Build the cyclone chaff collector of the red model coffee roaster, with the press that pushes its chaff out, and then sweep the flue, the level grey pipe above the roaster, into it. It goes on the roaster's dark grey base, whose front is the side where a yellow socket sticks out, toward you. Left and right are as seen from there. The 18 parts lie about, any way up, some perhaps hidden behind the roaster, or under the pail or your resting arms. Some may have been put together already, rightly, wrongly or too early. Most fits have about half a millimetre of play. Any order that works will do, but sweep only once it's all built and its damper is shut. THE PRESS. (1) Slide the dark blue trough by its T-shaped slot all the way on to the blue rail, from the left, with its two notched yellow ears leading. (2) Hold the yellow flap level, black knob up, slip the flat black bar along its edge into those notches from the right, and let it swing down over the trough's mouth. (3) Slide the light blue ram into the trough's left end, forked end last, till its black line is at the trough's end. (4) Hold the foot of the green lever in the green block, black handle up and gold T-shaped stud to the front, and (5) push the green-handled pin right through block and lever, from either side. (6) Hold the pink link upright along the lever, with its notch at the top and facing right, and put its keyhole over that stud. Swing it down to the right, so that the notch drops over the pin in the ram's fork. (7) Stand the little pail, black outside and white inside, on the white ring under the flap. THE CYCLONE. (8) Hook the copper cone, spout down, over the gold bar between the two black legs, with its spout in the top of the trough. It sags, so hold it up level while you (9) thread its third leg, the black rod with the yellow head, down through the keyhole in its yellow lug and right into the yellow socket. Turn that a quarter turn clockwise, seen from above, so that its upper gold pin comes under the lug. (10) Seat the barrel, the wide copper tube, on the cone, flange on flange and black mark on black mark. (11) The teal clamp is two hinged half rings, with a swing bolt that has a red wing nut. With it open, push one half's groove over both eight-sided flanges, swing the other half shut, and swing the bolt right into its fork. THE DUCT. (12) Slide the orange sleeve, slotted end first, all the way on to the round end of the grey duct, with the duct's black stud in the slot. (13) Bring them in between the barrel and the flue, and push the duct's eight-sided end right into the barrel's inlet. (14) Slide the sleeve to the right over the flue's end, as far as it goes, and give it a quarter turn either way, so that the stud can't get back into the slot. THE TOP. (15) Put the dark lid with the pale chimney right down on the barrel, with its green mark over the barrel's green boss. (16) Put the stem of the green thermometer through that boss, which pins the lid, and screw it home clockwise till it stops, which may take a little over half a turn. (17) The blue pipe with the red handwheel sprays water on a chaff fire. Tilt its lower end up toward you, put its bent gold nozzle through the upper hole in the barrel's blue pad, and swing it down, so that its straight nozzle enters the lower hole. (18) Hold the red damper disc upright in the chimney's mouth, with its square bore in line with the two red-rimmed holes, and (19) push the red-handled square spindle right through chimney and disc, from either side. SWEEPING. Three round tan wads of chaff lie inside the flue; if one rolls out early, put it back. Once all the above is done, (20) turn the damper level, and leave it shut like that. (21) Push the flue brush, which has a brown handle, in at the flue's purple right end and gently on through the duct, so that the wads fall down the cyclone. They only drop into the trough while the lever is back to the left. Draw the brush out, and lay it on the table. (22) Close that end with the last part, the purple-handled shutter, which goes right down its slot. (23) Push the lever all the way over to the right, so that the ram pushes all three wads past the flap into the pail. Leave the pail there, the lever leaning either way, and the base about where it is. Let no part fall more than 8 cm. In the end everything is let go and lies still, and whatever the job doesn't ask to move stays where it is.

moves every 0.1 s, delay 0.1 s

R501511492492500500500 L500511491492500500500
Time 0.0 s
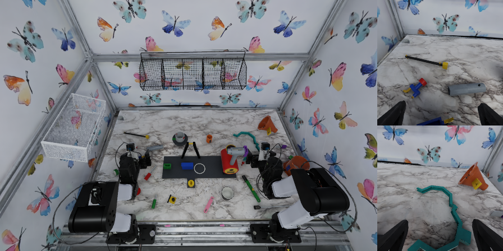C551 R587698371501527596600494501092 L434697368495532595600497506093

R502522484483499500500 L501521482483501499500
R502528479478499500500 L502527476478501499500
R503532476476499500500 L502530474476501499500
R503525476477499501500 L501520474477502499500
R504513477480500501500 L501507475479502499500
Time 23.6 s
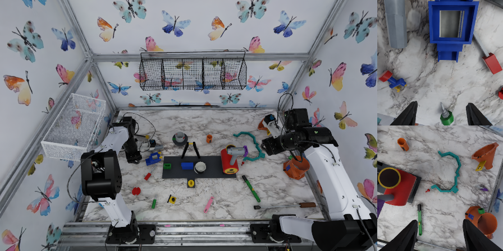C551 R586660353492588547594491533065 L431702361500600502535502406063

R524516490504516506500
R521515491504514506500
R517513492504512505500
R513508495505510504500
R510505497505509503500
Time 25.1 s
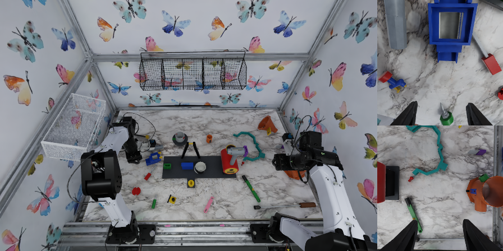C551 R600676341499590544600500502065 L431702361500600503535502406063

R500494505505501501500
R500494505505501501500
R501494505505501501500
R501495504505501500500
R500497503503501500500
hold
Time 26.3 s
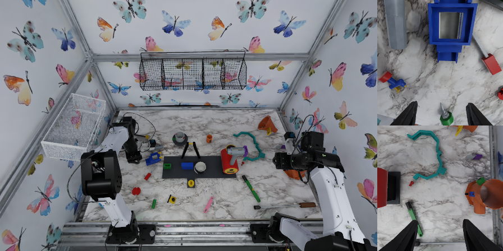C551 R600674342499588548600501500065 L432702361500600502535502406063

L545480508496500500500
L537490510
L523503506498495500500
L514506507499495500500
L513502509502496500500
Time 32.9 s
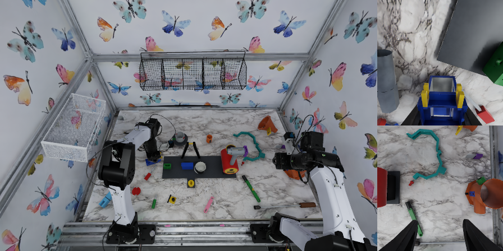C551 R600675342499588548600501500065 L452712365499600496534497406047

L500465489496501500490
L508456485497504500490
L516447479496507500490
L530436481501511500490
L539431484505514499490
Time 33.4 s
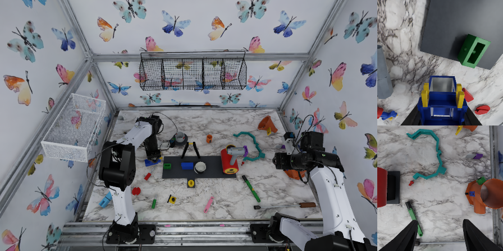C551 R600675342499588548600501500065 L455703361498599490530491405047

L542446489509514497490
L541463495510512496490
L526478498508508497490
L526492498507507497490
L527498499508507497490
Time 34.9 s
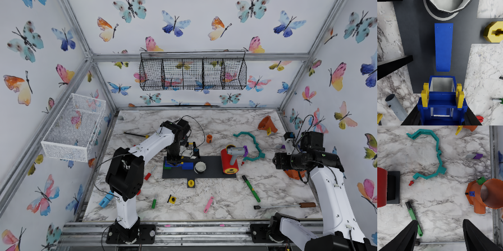C551 R600675342499588548600501500065 L482699354499600499501499400047

L506501501
L505502501
L504502501
L502501500
L502501500
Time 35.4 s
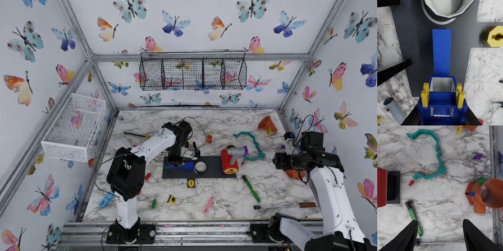C551 R600675342499588548600501500065 L483700353499600499501499400047

L501500501
L501499501
L501498501
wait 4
L501498501
hold
L501498501
L501498501
hold
hold
L501499501
L501499501
hold
hold
L503499501500500500507
L505500501
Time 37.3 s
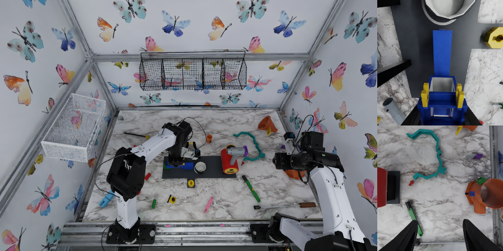C551 R600675342499588548600501500065 L484700353499600500502500400047

L506500501
L505503500
L503504499
L503504499
L502503499
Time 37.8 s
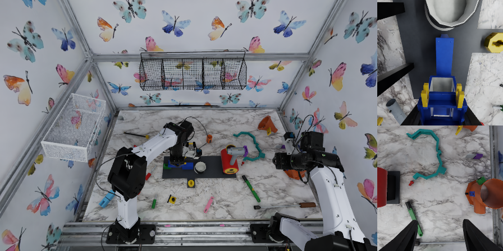C551 R600675342499588548600501500065 L485700354500600501502501400047

L502502500
L502502499
L503502500
L502502499
L502502499
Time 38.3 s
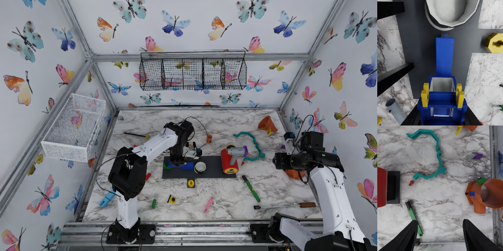C551 R600675342499588548600501500065 L485700354499600500502500400047

L502502499
L502502499
L502502499
L501501499
hold
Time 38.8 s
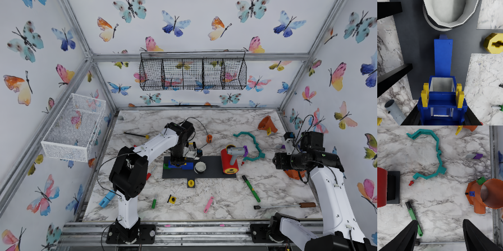C551 R600675342499588548600501500065 L486700353499600500502500400047

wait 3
L500500501500500499500
L501500500
hold
hold
L504501499
L507501499499500499500
L508501499
L509500499
L510500499
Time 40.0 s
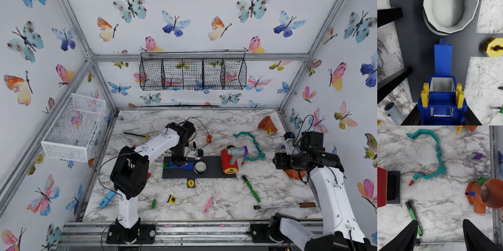C551 R600675342499588547600501500065 L488701354500600499502499400047

L509500499
L509500499
L509500499
L508500500
L508500500
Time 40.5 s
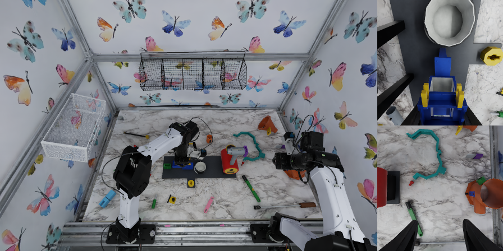C551 R600675342499588547600501500065 L491701354501600499501499400047

L508500500
L507500500
L508500500
L508500500
L507500500
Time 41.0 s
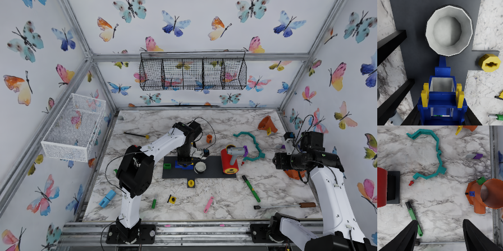C551 R600675342499588547600501500065 L495701354501600499502499400047

L507500500
L508500500
L508500500
L508500500
L508500500
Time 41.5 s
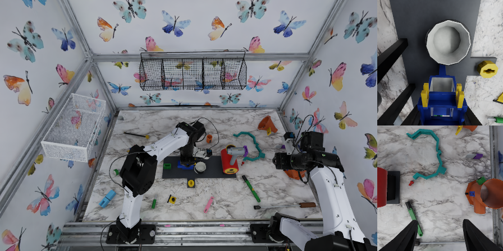C551 R600675342499588547600501500065 L498701354501600499502499400047

L507500500
L506500500
L505500500
L504500501
L505500501
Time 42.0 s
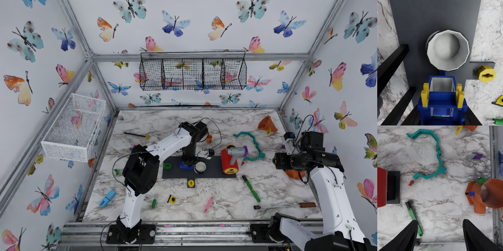C551 R600675342499588547600501500065 L500701354501600499502499400047

L503500500
hold
hold
hold
L501500500501500501514
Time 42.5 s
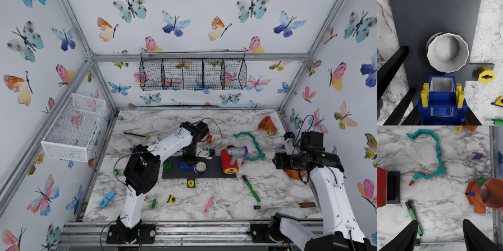C551 R600675342499588547600501500065 L501701354501600498502498400047

L501500500501500500514
L500500501501500500509
L498501501
L498501501
L497501501
L497500500
L497500500
L498501499
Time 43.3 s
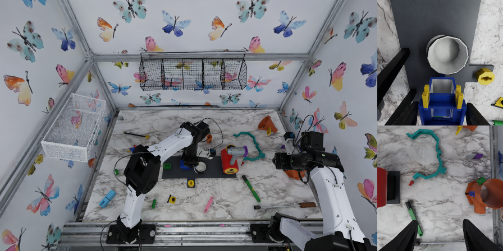C551 R600675342499588547600501500065 L502700354501600499502499400060

L498501499
L499501499
L499500499
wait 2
L495490494497500503500
L491481489495500505500
L494475493497500503500
L499475500500500500500
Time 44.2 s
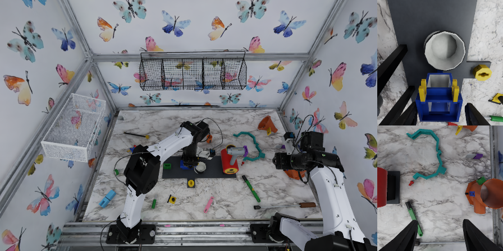C551 R600675342499588547600501500065 L501698353499600498502498400060

L499479497501502499500
L499480493502503498500
L494480492502503497500
L489479492503501495500
L477478491502498495500
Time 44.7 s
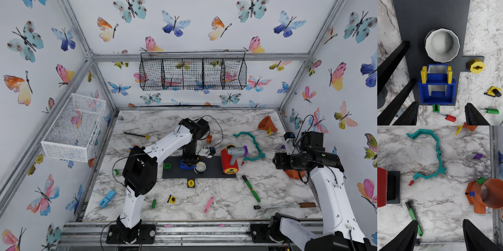C551 R600675342499588547600501500065 L500693352499600498501498400060

L468478492502495494500
L461478495501492493500
L472482498501494494500
L474483495501494494500
L472485491500494495500
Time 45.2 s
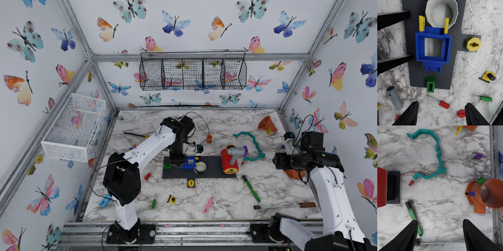C551 R600675342499588547600501500065 L486687349503600500511500401060

L465484487500492495500
L470483491501493495500
L471483488501493496500
L470486485499493496500
L464486481498491496500
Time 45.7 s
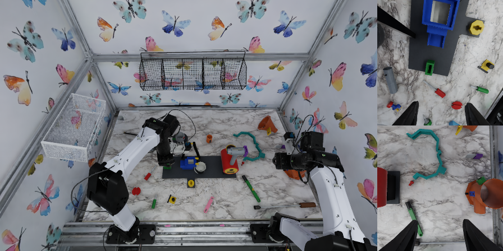C551 R600675342499588547600501500065 L474682346506600502522501402060

L472487485499494496500
L474487482500494496500
L474488480500493496500
L467487477500491495500
L476488482500493496500
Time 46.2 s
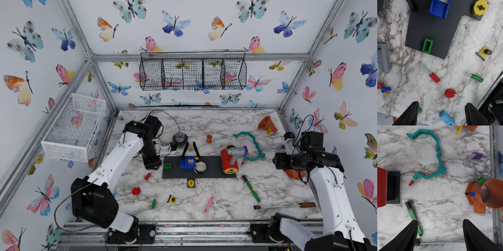C551 R600675342499588547600501500065 L458678340508600504537501407060

L478489479500494496500
L477491475500493496500
L471490471500490496500
L477490477501492496500
L481491474502492496500
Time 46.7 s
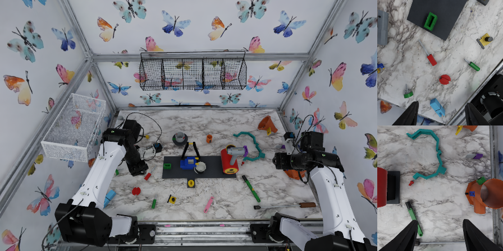C551 R600675342499588547600501500065 L446674332510599508551502414060

L481495470501491496500
L476495466502488496500
L484494474502492497500
L487498472503492498500
L488503469503490498500
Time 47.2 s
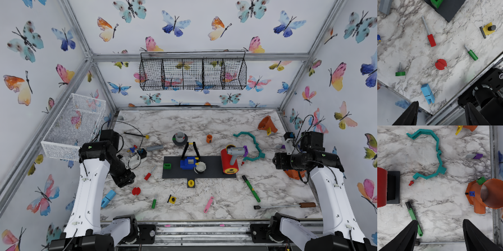C551 R600675342499588547600501500065 L437672322509599513563504423060

L487504468503488498500
L485507471504487498500
L485513475503487498500
L480523482500489497500
L478527490499492497500
